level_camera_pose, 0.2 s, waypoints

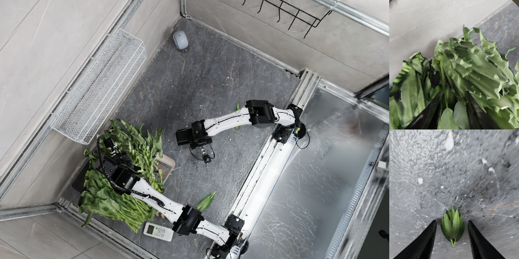R 24 1291 227, 2 100 1, -94 2 -34, 56. L -324 1126 127, -35 82 45, 89 15 43, 43. Camera 1312, 0 98 22, 100 0 0
R506823307502600501406502466056 L419781282465582545589515543043

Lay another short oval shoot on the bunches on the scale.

R508810312500600502402501479057 L426771279464582544589516544044
